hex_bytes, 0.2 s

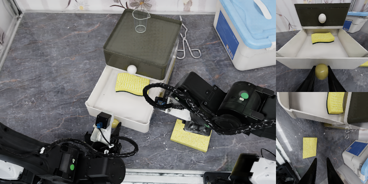R 138 606 304, -10 87 48, 24 -44 86, 23. L -80 671 295, 31 30 90, 94 2 -34, 29. Camera 773, -1 85 52, 100 1 0

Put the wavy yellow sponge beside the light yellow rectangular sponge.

91A82283F7538007C7CB7800800800800800800CD6
